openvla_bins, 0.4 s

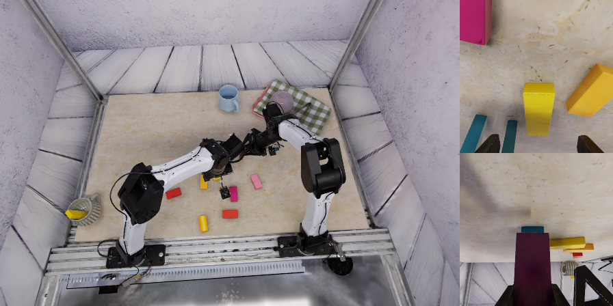R 54 -11 1001, -71 38 60, 6 87 -48, 28. L -54 74 974, -8 26 96, -94 29 -16, 60. Camera 955, 0 -48 -88

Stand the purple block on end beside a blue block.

125 136 141 127 129 127 50 127 139 148 128 129 130 147
